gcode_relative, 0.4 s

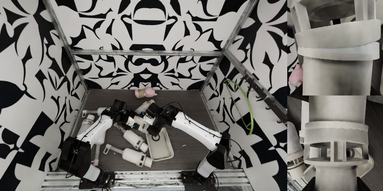R 237 -28 191, 14 19 -97, 81 -59 0, 51. L 317 74 159, 18 -73 -66, -66 41 -63, 72. Camera -91 66 900, 65 -5 -76, -3 -100 4

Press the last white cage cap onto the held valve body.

T1 G91 G1 X1.1 Y2.2 Z-8.5 A5.3 B-4.5 C-1.5 S37.5
T2 G91 G1 X-0.2 Y0.6 Z-0.9 A0.0 B0.0 C0.0 S57.4
